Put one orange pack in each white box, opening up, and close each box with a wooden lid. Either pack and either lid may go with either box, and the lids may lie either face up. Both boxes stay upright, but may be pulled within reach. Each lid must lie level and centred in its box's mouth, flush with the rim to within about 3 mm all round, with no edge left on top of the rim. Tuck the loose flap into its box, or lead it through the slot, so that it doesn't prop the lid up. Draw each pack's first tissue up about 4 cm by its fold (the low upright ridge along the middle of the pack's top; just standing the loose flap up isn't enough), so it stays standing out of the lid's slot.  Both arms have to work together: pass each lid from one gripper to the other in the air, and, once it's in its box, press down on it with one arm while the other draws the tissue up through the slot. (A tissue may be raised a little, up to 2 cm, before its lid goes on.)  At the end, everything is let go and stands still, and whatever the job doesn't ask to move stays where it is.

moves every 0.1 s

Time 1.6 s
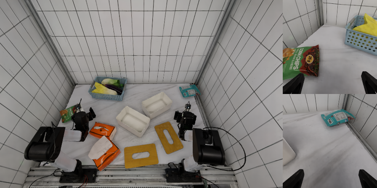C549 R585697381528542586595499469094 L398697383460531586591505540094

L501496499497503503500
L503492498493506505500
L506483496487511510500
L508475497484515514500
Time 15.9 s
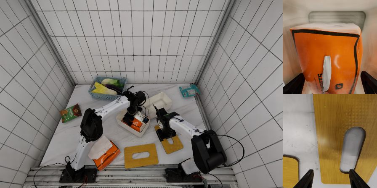C549 R542710339501600500595499531061 L489702366505600505442507419090

L496515496496500504500
L495515496496500504500
L495513496497500504500
L496510496497500503500
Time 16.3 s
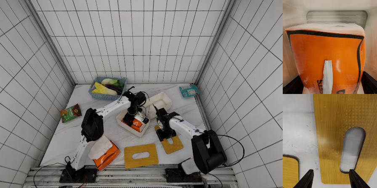C549 R542710339501600500595499531061 L489704366504600504442506419089

L496507496498500503500
L496505496498500502500
L496496496
L497487497
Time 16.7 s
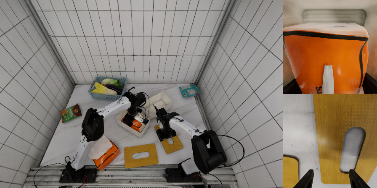C549 R542710339501600500595499531061 L488705365502600502442503419089

L499472498
L500460500
L504450500504500497500
L505448497505500495500
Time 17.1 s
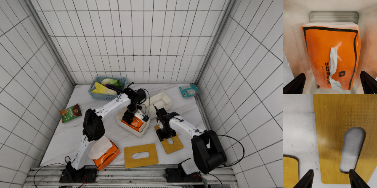C549 R542710339501600500595499531061 L488696366503600503442504419089

R499504500 L504456495505500495500
R498507499 L504460496506500494500
R498511499 L504468497506500495500
R500514497 L505471498506501494500
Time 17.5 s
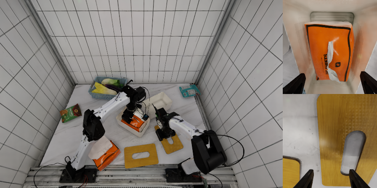C549 R541710340500600503595499532061 L487692365502600502443503418089

R502517495498502499500 L506471500507501494500
R502518494497502499500 L506471501507501494500
R502519494497501499500 L506472501507501494500
R502519494496501499500 L506472501507501494500
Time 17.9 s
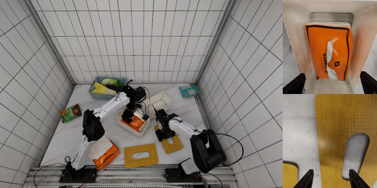C549 R541713341500600503595499531061 L488690364503600503443504418089

R503519494496501498500 L506474502507501494500
R502518494496501499500 L505481502505500495500
R503515494497501499500 L502493503503500498500
R503512493497501499500 L501503503
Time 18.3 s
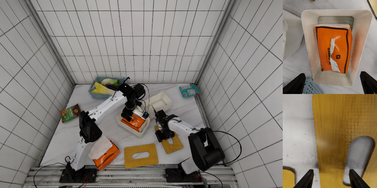C549 R540715341500600503595499531061 L489683364509599509443512419089

R503510493497501499500 L501506502
R503509493496501499500 L500506502
R503509493496501498500 L500506501
R503509492496501498500 L500506501
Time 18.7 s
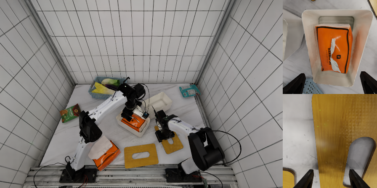C549 R541716341500600503595499531061 L489683365509599509443512419089

R503508493496501499500 L500506501
R502505495 L500506500
R501502498 L499506500
L500506500
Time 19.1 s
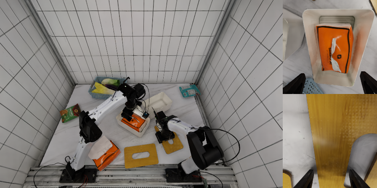C549 R541717339501600500595499531061 L489683365509599510443513419089

L500506499
L499505499
L499504499
L500502499
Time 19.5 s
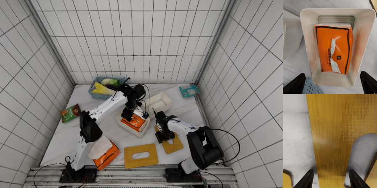C549 R541717339501600500595499531061 L489684365508599509443512419089

hold
hold
hold
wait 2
R499501499500500500460 L499497500500497495500
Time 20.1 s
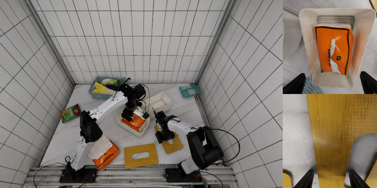C549 R541717339501600500595499531053 L489685365507599508443511419089

R499501499500500500460 L498495500500494491500
R500499499500500500460 L497489499500488482500
R500498499500500500460 L500474500502483472500
R500491499500500500460 L501461503504479463500
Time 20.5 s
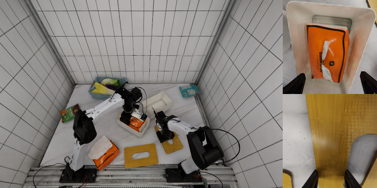C549 R541717339501600500595499530044 L485689361515599505453511412089

R501483499 L505457506506476458500
R501462499 L509460506505476455500
R500441500 L512462507504476453500
R499421503 L513459508503478450500
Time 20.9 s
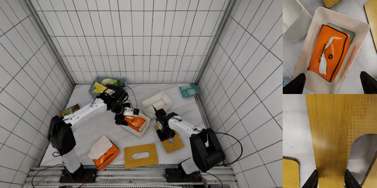C549 R540708340500600500595500530044 L482685359545588513485522404089

R501412501 L512454510503479448500
R505411493 L511449510503483447491
R508412487497500497490 L511445509504487447491
R505414485504498502490 L510443508504493449490
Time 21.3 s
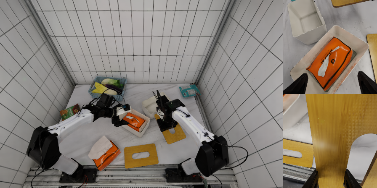C549 R539681344497600505595501530044 L481681359573564524517518403080

R502415485512496508490 L508442506505497451494
R487425485513488515490 L505440504506501455493
R473430488513481521490 L503440501507504458500
R459448493516475527490 L500438498508508462495
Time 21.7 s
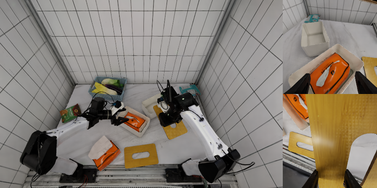C549 R534658342481597516591511539044 L481675361590535527528504404071

R452464496519472532490 L497439495509511464500
R449476497524471535490 L494441493510515469500
R445477502529470539490 L492447490510518473500
R445476508532472540490 L492454489510518478500
